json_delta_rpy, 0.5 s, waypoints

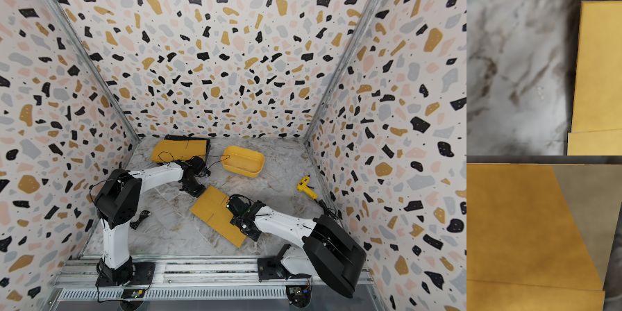R 158 -165 17, 14 4 -99, -58 -81 -11, 81. L 325 64 12, 0 -14 -99, -59 -80 11, 0. Camera -62 -91 791, 64 -3 -77, -3 -100 2

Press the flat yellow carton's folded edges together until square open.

{"right": {"position": {"x": 13.9, "y": 23.3, "z": 1.7}, "rotation": {"roll": 1.6, "pitch": 0.1, "yaw": 0.1}, "grip": 0.84}, "left": {"position": {"x": -2.0, "y": 2.6, "z": -7.2}, "rotation": {"roll": 0.7, "pitch": 0.0, "yaw": -0.3}}}
